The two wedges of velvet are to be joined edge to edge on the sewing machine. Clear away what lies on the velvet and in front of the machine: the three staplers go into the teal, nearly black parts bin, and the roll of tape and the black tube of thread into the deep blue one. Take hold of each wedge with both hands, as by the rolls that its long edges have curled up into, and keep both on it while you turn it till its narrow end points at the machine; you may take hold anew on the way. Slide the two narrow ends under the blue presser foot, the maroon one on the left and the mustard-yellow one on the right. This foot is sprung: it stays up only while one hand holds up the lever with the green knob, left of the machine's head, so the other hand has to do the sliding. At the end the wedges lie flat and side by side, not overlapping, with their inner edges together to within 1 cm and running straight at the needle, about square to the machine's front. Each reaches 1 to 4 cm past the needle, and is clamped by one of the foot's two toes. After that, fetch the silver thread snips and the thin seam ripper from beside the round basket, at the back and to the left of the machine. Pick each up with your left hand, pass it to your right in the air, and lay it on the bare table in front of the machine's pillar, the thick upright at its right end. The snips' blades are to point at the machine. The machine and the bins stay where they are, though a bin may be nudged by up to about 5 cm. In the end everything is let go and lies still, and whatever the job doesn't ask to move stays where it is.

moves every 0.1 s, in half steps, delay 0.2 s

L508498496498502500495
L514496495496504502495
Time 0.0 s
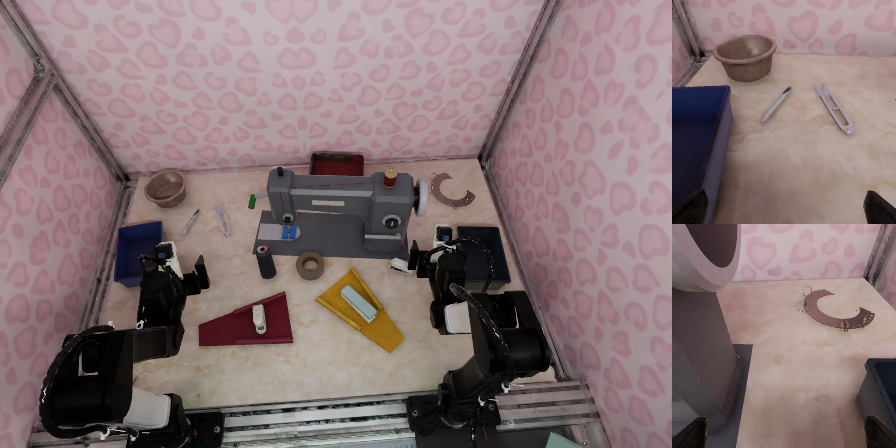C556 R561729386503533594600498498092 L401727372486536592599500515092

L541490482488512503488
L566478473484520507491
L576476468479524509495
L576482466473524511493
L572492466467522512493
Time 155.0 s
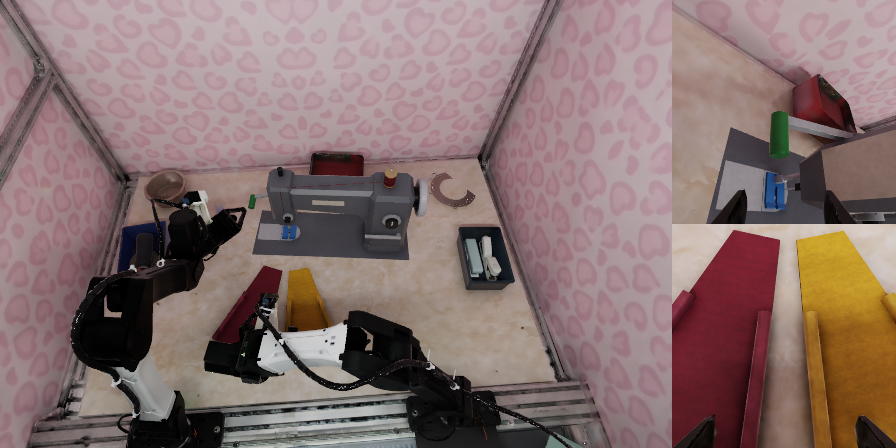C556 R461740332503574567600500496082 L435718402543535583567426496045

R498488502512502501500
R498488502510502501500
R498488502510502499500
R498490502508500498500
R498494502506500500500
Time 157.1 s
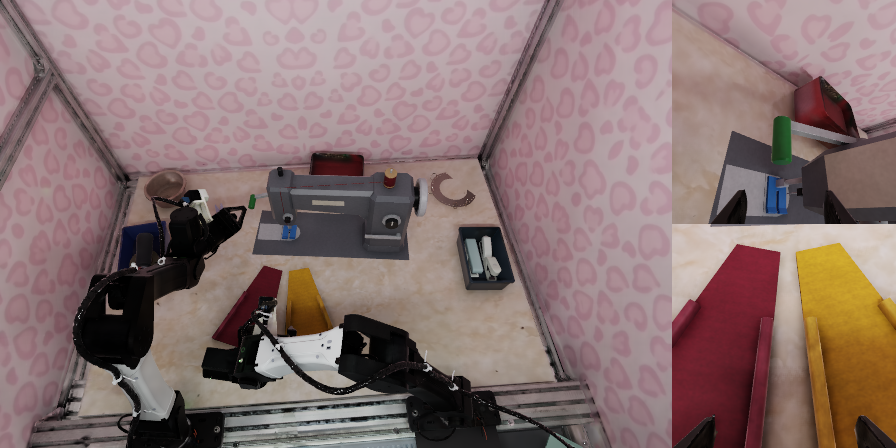C556 R461740333503570571600501495082 L435719405542535584567426497045

R502526536 L526514535
R498518528 L523508521
R497514522 L521506517
R497512518 L517508515
R501512520 L519510517
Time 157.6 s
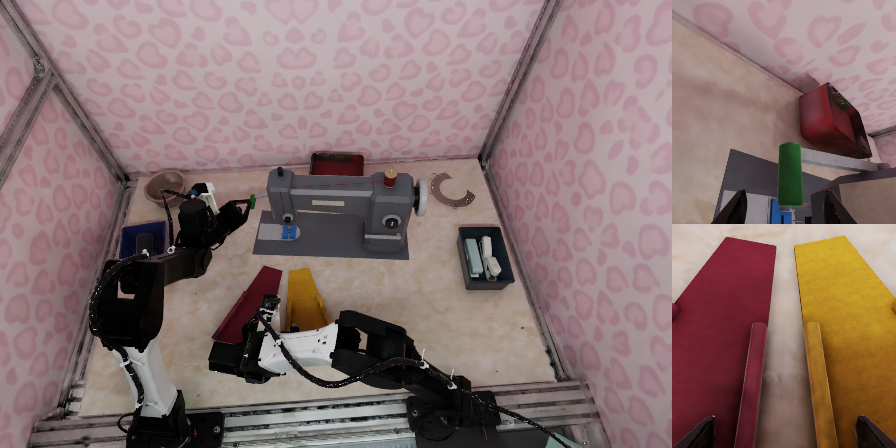C556 R461745337503570571600501495082 L437722411542536583568427497045

R503514520 L521512515
R503514520 L519510513
R503512518 L519508513
R503512518 L519506513
R503508514 L518506509
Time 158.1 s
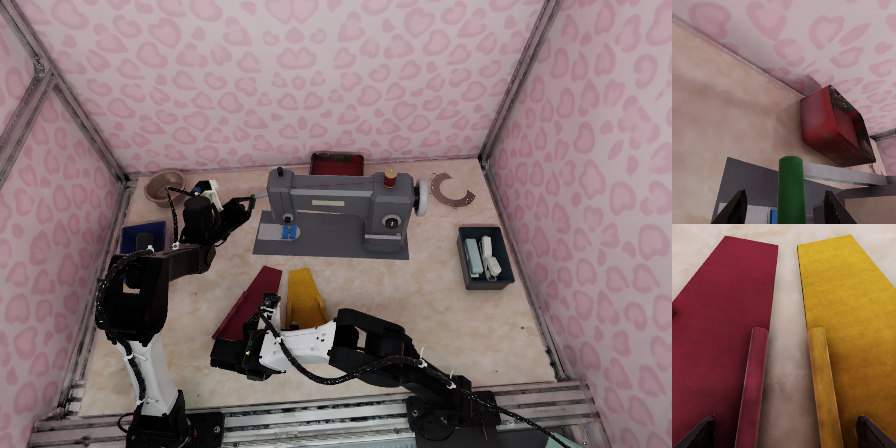C556 R461747339503570571600500495082 L438723415542535584568427497045

R501506512 L514506503
R501506510 L512508499
R504506508 L512506499
R504504508 L512508499
R504504508 L512508499
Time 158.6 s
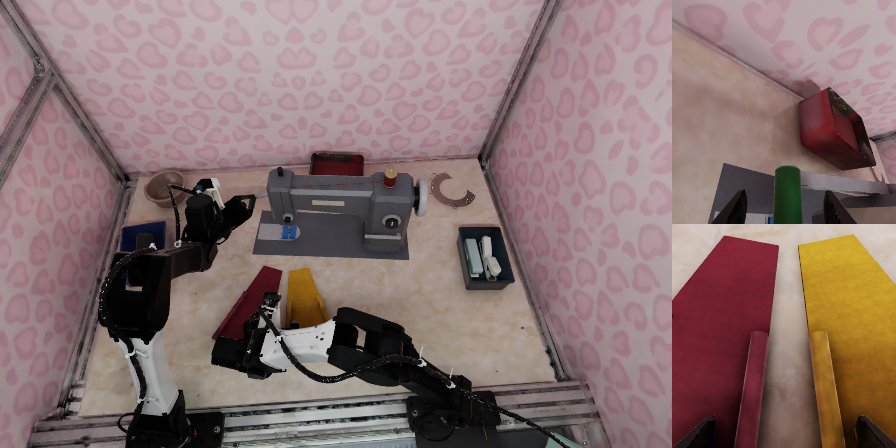C556 R461748339503570571600500495082 L439723416542535584568427497045

R504504508 L510506499
R502502504 L508502500
hold
hold
hold
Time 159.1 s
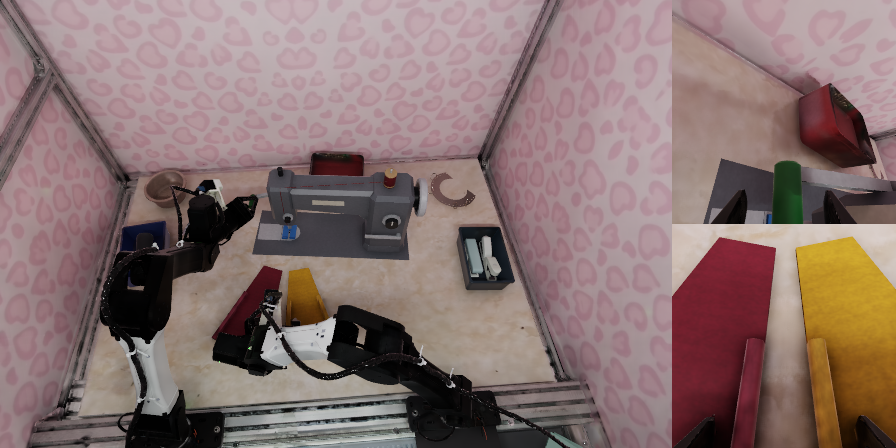C556 R462748341504571571600500495082 L440724416543536583568426497045

hold
hold
R500500500500502500495 L500498502502500500495
R500500500500502500495 L500498500502500500495
R498498500500502500492 L500500500502500500492
R498498500500502500492 L500500500500500500492
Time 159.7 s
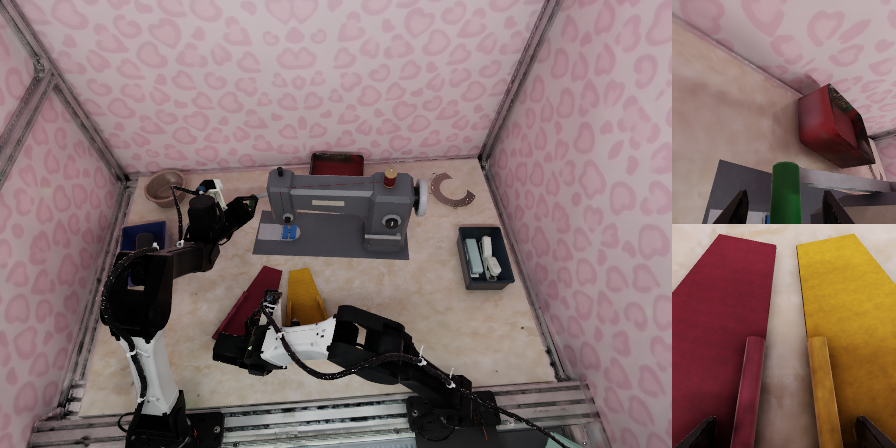C556 R462749341504571570600500495078 L440724416543535583567426497041

R498498500500502500492 L500502498500500500492
R498498500500500500492 L500502498500500500492
R498498500500500500492 L500502498500500500492
R500498500500500500492 L500504498498500500492
R500498500500500500492 L500504498498500500492
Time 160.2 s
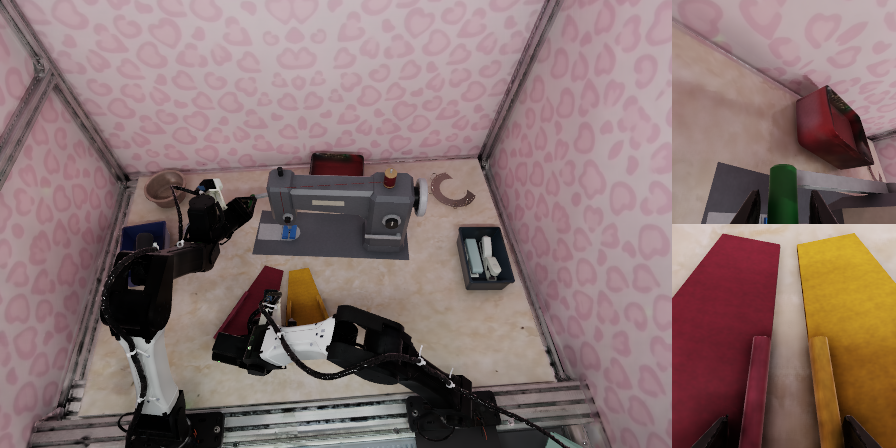C556 R462749341504571570600500495063 L440724416543534584567426496026

R498498500500500500492 L500504498498500500492
R498498500500500500492 L500504498498500500492
R498498500502500500492 L500504498498500500492
R498500500502500502492 L500504496498500500495
R498500502502500502492 L502504498498500500495
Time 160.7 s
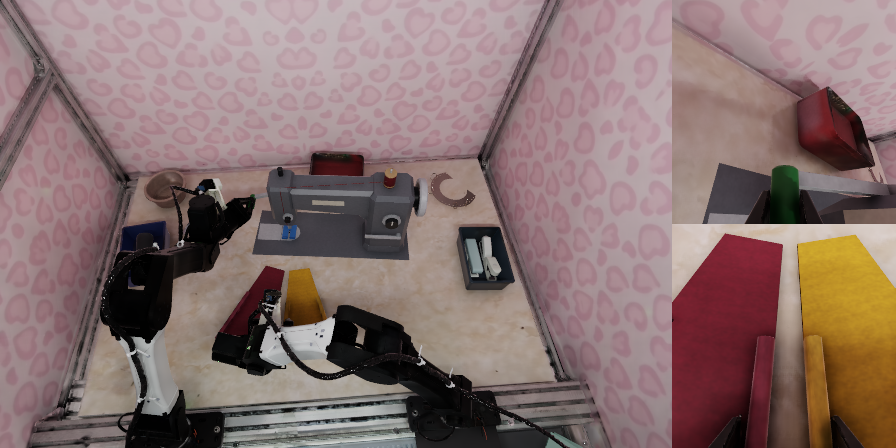C556 R462749341504571570600499495049 L440724416542534584568426497017

R500500502502500502492 L502504498498500500506
R500500502500500502492 L500504498
R500500500500500500492 L500504498
R502500500500500500492 L502504498
R502500500500500500492 L500502498
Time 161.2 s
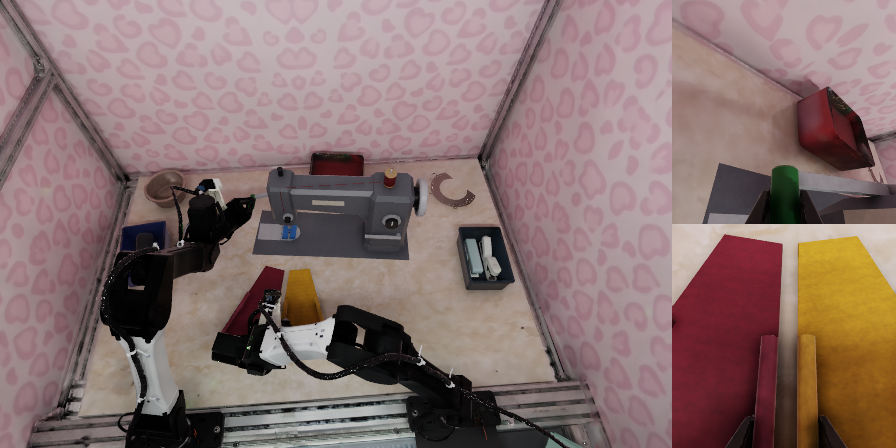C556 R462748341504571570600499495034 L440724416542534584567426497017

R502500500500500500492 L500502498
R502500500500500500492
R502500500500500500492 L500504498
R502500500500500498492 L500502498
R502500500500500498495 L500502498
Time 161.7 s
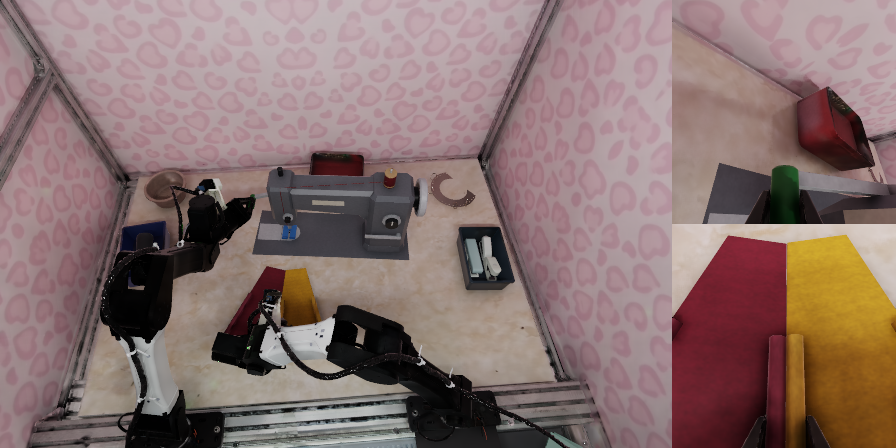C556 R462749341504571570600500495022 L440724416542534584567426497017

R502500500500500500495 L500502498
R502500500500500500506
hold
hold
hold
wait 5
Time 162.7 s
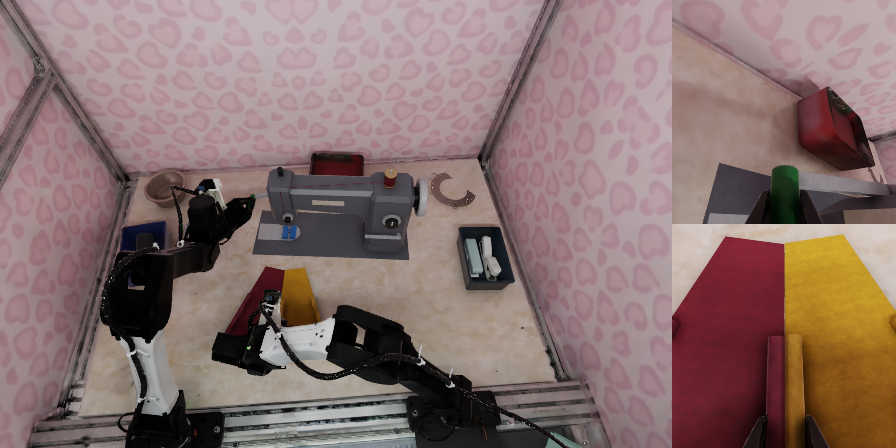C556 R462749341504571571600500495022 L440724416542534584567426497017

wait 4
R500500504 L496492498499500512500
R500500508 L494482498501500524500
R501498524 L490468497500500540500
R500498538 L488460497501498550500
R501498558 L490456497501498556500
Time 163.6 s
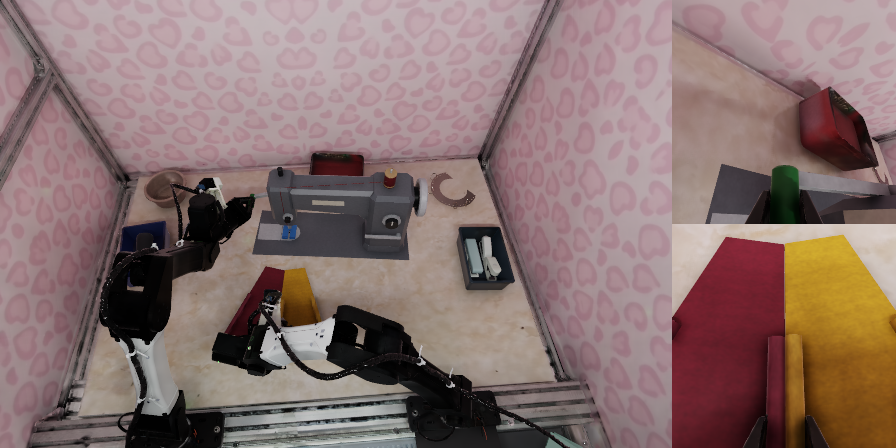C556 R461749341504571571600500495022 L439722416539537584573431497017

R500496568 L492454498501498556500
R493496550 L494468498502500542500
R488496541500494500500 L496472498500500536500
R482496537500492502500 L496476498500500532500
R482496539500492502500 L498476498500500532500
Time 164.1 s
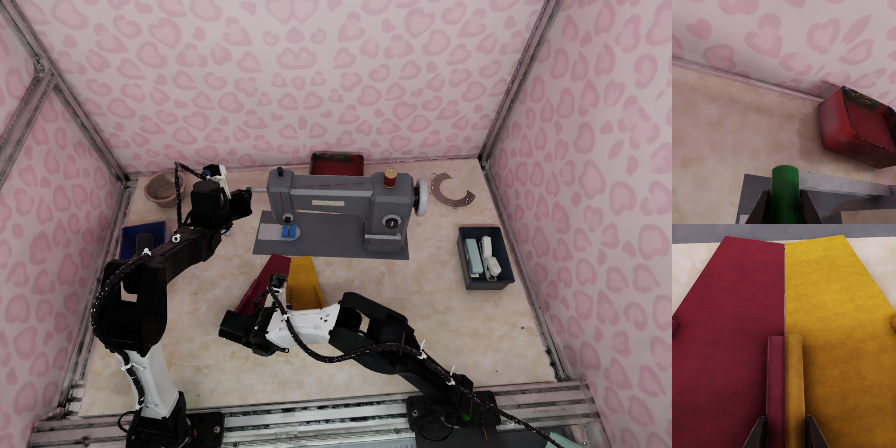C556 R465748352507571570600499492022 L438715416527546585589454496017

R482496535500494502500 L498480498501500526500
R484496531 L496486498501500520500
R483496527 L496490498499500516500
R479496525 L498490498499500514500
R481496527 L498492498499500514500
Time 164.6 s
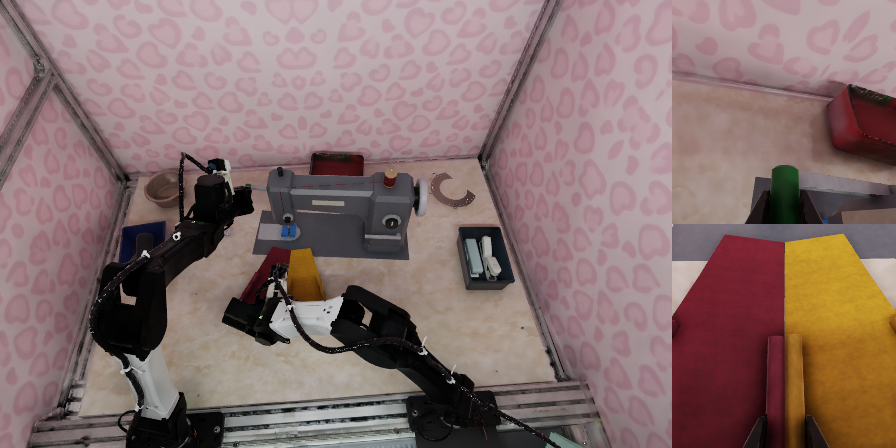C556 R465748357505571570600498494022 L439712416522548585594465496017

R479496525 L498494498499500512500
R479498525 L498494498499500510500
R479498525502498506500 L498496498500500508500
R479498519502498506500 L498496498500500508500
R479498515502498504500 L498498498500500506500
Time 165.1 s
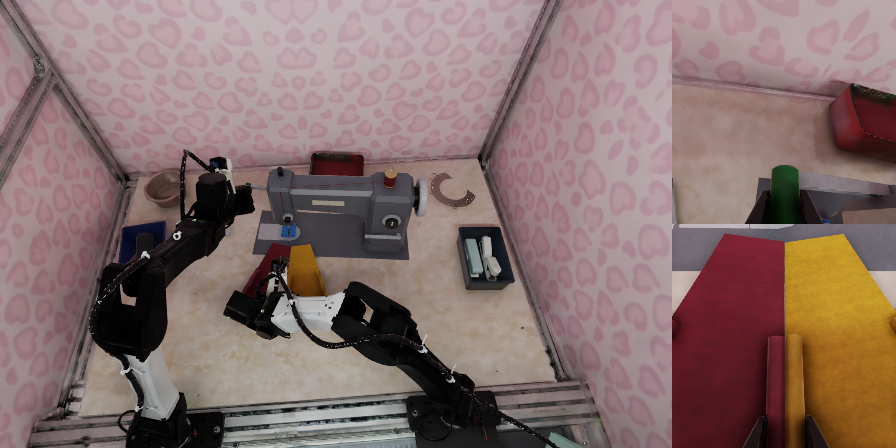C556 R465748360505571570600497495022 L439711416520549585595468496017

R477498511502498504500 L496498498
R477498511502498504500
R479498511502498504500
R479498509
R484498507
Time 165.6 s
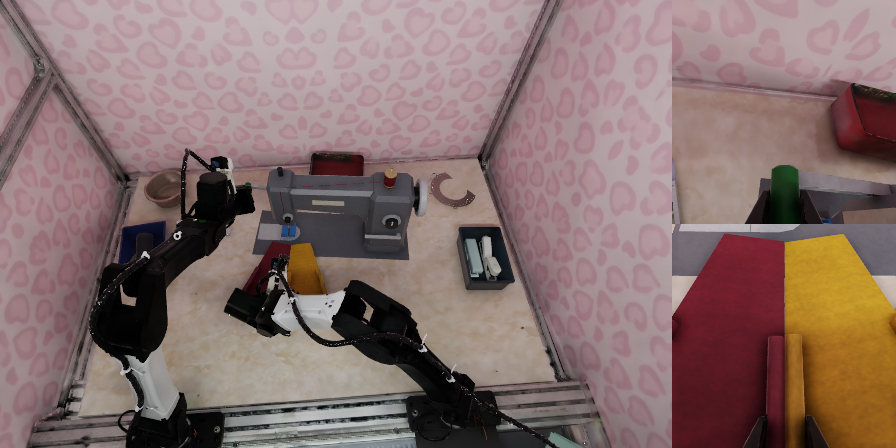C556 R464748361505571570600498495022 L439711416519549585595470496017

R488496505
R494496504
R496496504
hold
hold
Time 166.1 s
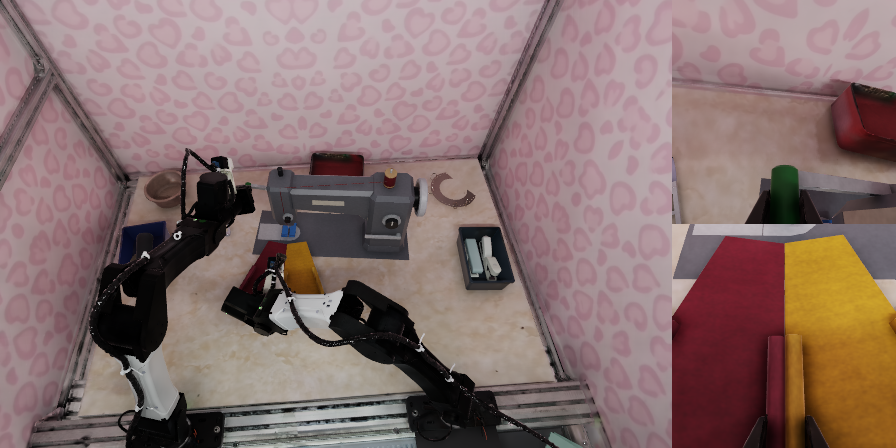C556 R462748361503571570600499496022 L439711416519549585596471496017

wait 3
R500500504
R500500506
R501500516
R503500524
R504502536
R504502544
R500502532
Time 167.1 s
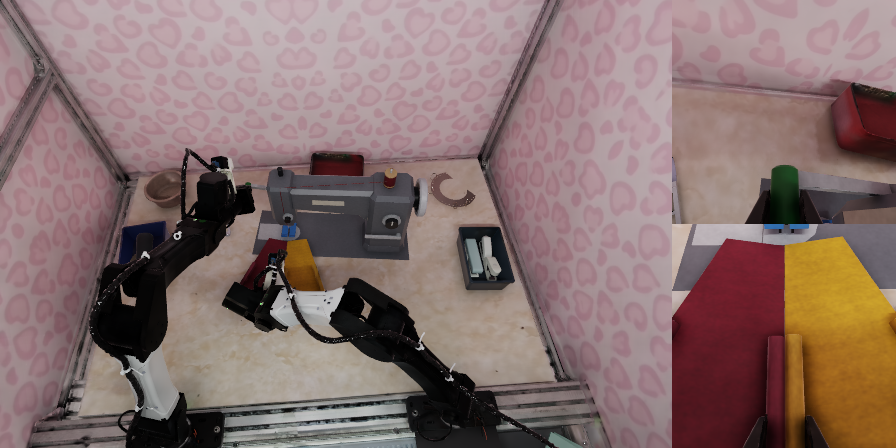C556 R463748365504571570600500495022 L439711416519549585596471496017

R498500528
R499500522
R497500522
R499500520
R499502518
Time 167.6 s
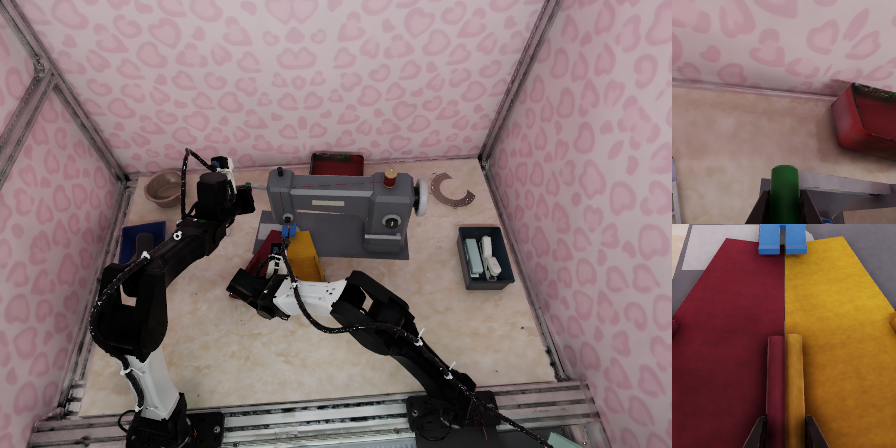C556 R463748372504571570600499495022 L439711416519549585596471496017

R497502516
R497502516
R497500514
R499500512
R499500510
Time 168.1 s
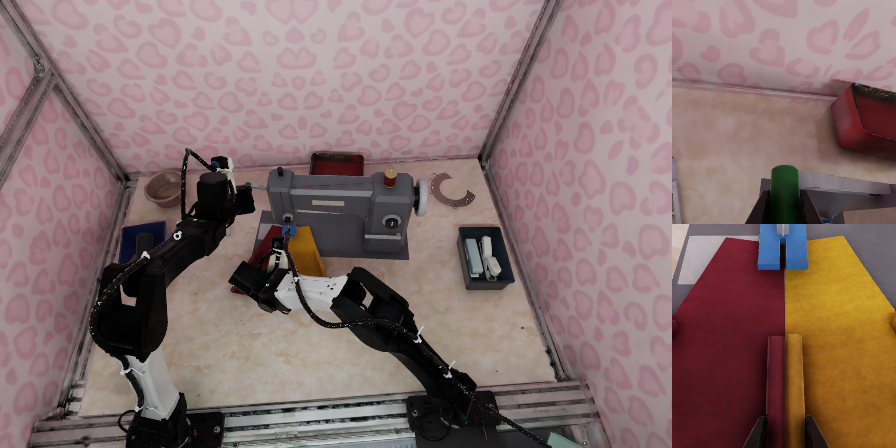C556 R463748375504571570600499495022 L439711416519549585596471496017

R498500506
R498502504
R496502502
hold
hold
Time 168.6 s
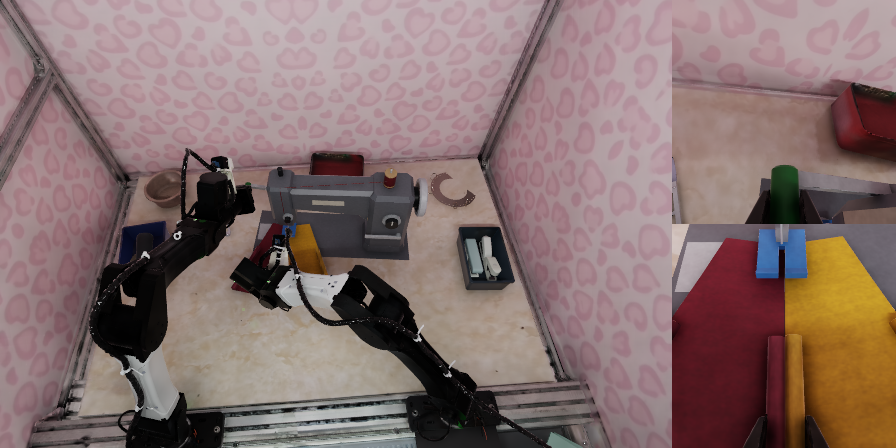C556 R464748377504571570600499496022 L439711416519549585596471496017

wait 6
R500496500 L498506502498500492500
R500494500 L496512504499500484500
R500494500 L498526504500502468500
R502494500 L500540502498502456500
R502496500 L502540502496502458500
R502496500 L504540504496502458500
R504496500 L506538504496502460500
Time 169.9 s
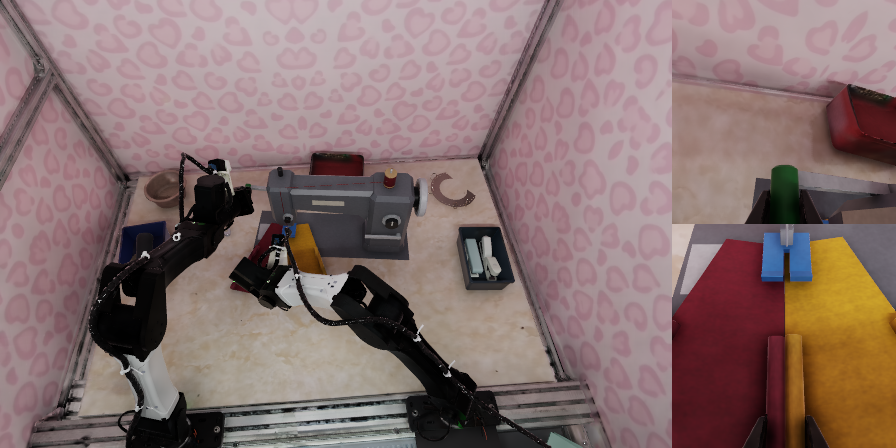C556 R463748377503571570600500496022 L438713416524547585592461496017

R504498498 L508540504496504458500
R504500498 L508538504496504460500
R504498498 L508532504498504466500
R504498498 L510532505498504468500
R504498498 L510532503498504468500
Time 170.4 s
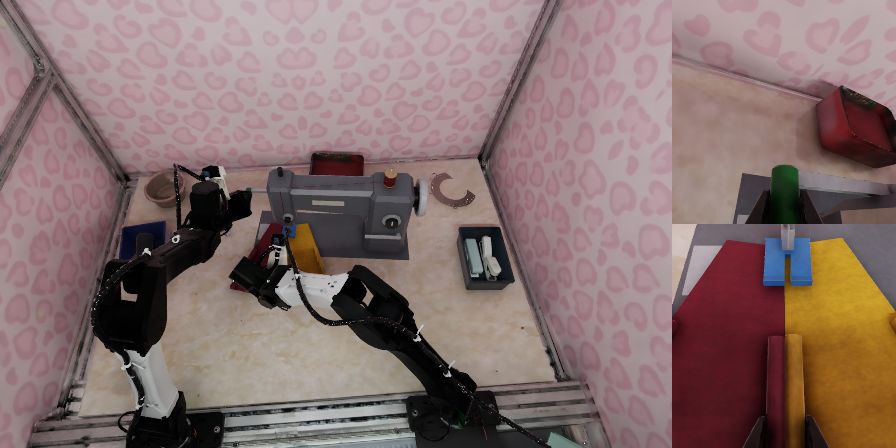C556 R463747377503571570600500496022 L438717416531544584585447496017

L512534503498504466500
L512528505500502470521
L510524503499502476521
L508514508503502482514
L505502514509502488500
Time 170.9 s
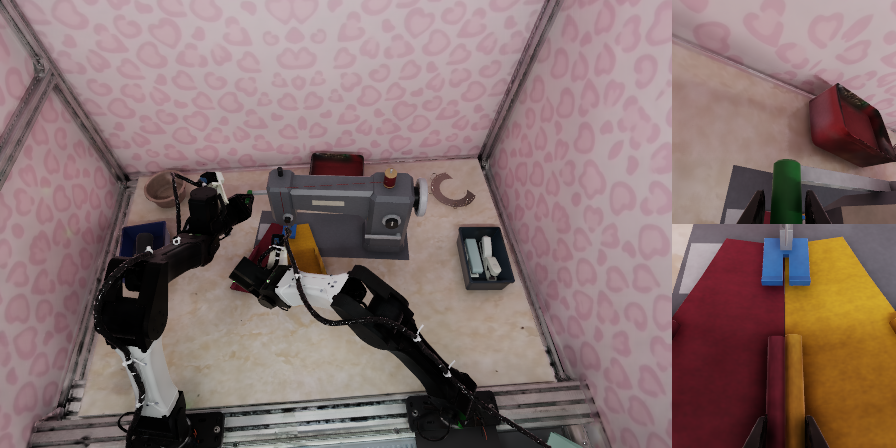C556 R463747377503571570600499496022 L439721414536544583578438499037

L505498516511502491500
L503498518511502491500
R502498500500502498514 L503494518510502493500
R502498500500502498511 L499482516514502495500
R500498500500502500506 L497470516516500497500
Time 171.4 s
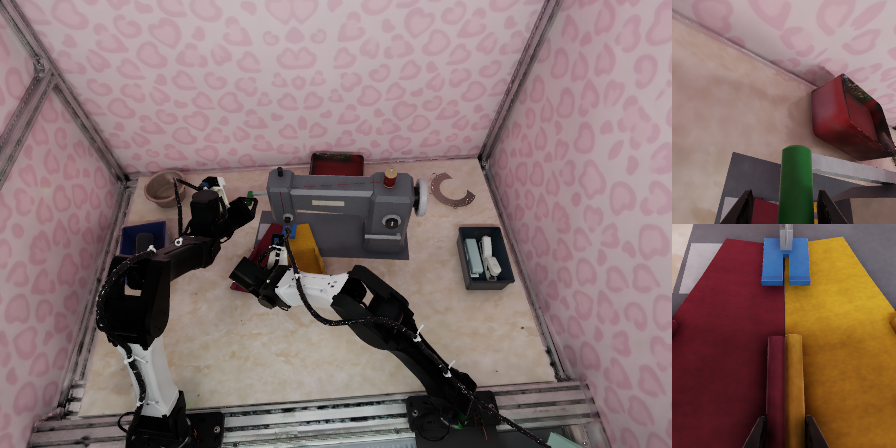C556 R463748377503571570600499496026 L440725414538545581576435501038

R498496502 L497466516516500497500
R496494504 L499474510512500499500
R496494504 L502484506508500500500
R496494504 L500492504
R498498502
